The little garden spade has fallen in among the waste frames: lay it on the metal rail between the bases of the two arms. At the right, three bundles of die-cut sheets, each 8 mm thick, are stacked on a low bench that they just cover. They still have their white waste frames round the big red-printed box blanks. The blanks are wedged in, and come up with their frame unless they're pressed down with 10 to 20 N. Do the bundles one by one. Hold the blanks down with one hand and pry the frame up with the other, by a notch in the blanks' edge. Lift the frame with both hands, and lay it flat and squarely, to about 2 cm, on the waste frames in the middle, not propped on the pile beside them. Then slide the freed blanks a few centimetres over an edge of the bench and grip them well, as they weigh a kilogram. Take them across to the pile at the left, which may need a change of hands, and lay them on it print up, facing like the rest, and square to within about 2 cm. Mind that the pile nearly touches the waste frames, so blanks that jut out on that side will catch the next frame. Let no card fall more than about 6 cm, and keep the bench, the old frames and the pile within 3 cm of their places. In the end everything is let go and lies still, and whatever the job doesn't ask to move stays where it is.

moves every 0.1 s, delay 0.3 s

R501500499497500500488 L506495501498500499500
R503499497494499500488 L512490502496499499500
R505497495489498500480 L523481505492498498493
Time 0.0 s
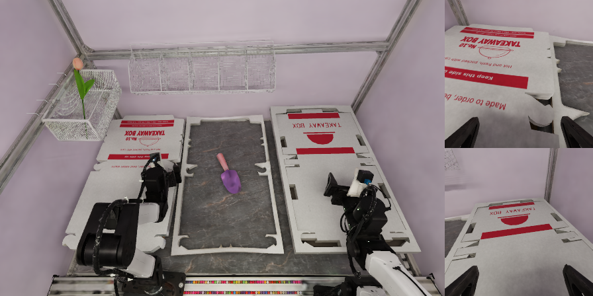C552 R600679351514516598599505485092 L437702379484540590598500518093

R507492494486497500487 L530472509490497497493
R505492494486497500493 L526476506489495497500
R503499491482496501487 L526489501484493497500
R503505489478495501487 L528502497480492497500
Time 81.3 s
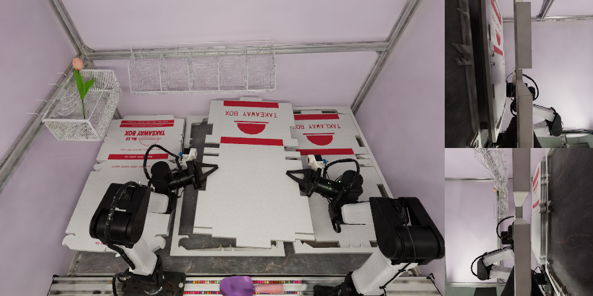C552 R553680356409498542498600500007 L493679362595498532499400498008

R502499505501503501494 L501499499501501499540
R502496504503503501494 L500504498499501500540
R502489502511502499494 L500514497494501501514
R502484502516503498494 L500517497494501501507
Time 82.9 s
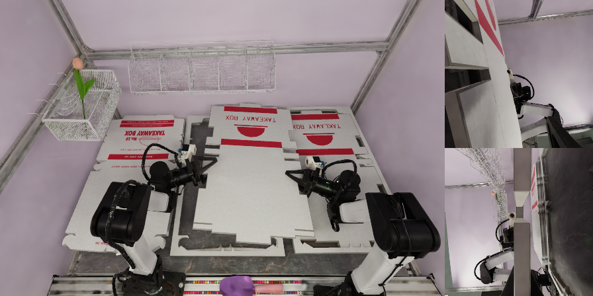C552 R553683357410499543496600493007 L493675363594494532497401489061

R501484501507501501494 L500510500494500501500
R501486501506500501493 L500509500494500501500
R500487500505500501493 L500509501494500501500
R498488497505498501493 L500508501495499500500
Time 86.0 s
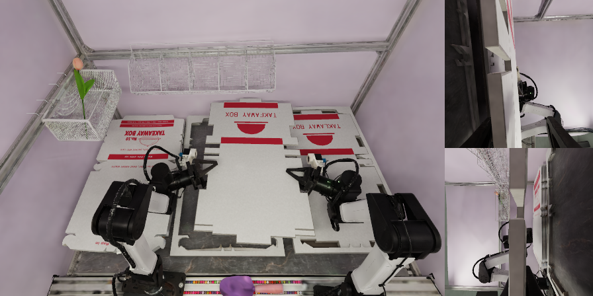C552 R553681358411497545496600500008 L493679362595497532498400496061

R499496499503499500493
R499496499503500500493
R499496499503500500493
R501496500503501500493
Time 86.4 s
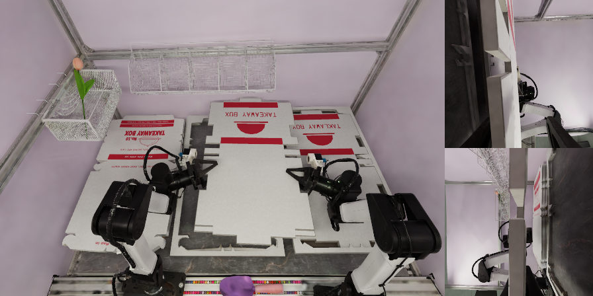C552 R553681358410497544497600501008 L493679362595497532498400496061

R501496500503501500493
R501496500503500500493 L492500497500498501500
R500496500503500500493 L484501495499497501500
R500496500503500500493 L471501490498494501500
R500496500503500500493 L460501485497492502500
R500496500503500500493 L459500482497493502500
R500496500503500500493 L464490481497493506500
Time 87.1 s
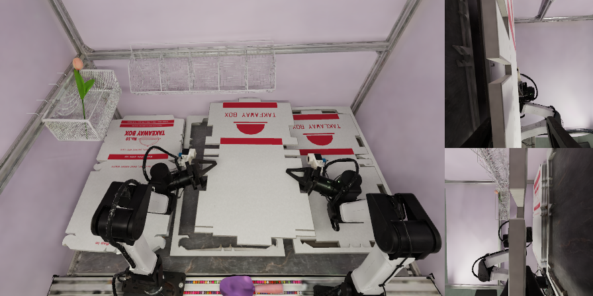C552 R553681357410497544497600501008 L492679362594497533498400496061

R500496500503500500493 L468484482497494509500
R500496500503500500493 L478486483496496508500
R499496500503500500493 L488486488494497510500
R498496500503500500493 L495486494491498512500
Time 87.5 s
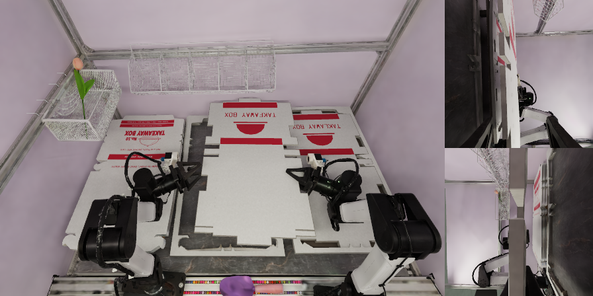C552 R553681357410497544497600501008 L477675359589500545502400496061

R498496500503500500493 L496477496493497514500
R491494501504500500493 L493475500497495519500
R484493501504500500493 L490484503497493522500
R471492502504500501493 L485503508497492524500
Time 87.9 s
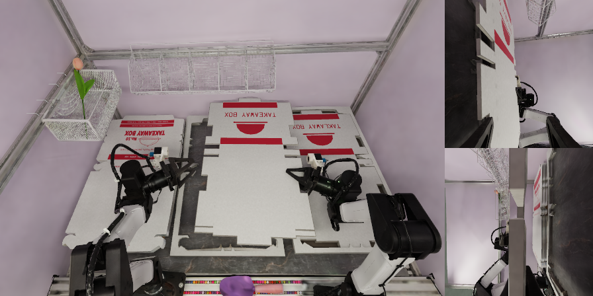C552 R553680358410497544497600501008 L474667357587506548510401494061

R463491503505500501493 L482516511499493525500
R457490504505500501493 L480526512500495525500
R457491507505501502493 L478527513501496525500
R468494509504503501493 L482520508502498521500
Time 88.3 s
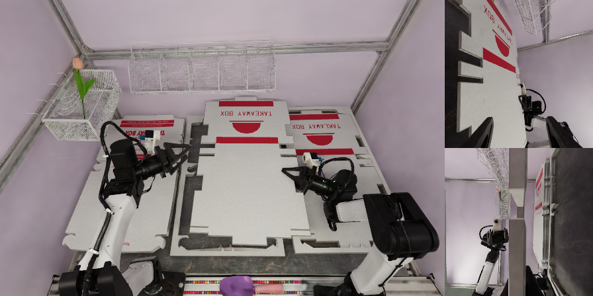C552 R547679358410495543496600502008 L470653361580521556533406489061

R469496512503504502493 L481514507504499521500
R468499514503505502493 L479512507505500522500
R472501516502506502493 L481510506504501519500
R467501514502505502493 L480511505503502520500
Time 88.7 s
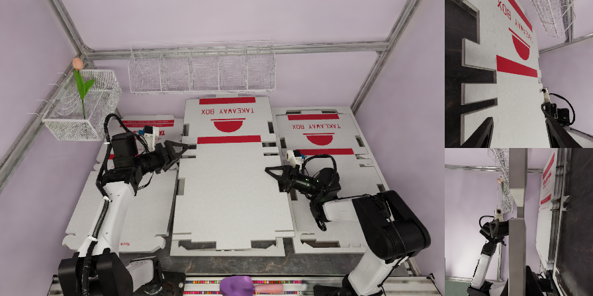C552 R533675356407492537495600507008 L466659366572537559553416489061

R465499513503504502493 L480513503503503521500
R468497512504504502493 L482511502502503519500
R465494511506504503493 L480511500501504520500
R463491509507503503493 L479511500501505521500
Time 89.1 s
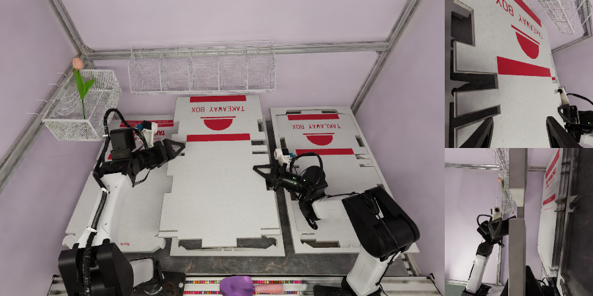C552 R523675358408492538494600507008 L461661370564547561568428484061

R467489510508503504493 L481509499500505518500
R465487508509503504493 L480510497499506519500
R462486507510502505493 L480509495498507520500
R467485507510502506493 L482507495498506517500
